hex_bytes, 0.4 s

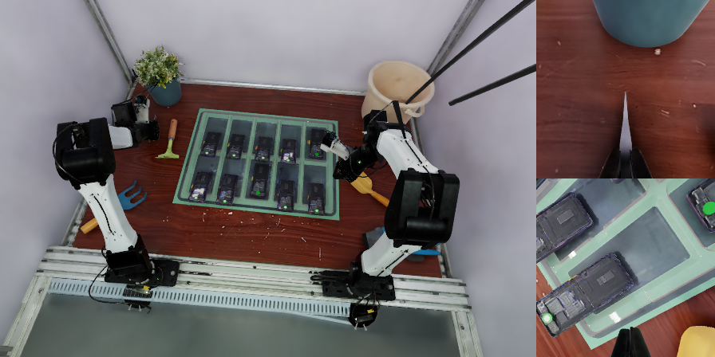R 227 778 444, -37 92 7, 64 20 74, 0. L -415 859 690, 3 66 75, 100 0 -4, 8. Camera 872, 2 88 48, 100 -2 0

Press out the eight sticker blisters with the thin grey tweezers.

82380680B7FC809802FFF9577F27228208BE822FFF
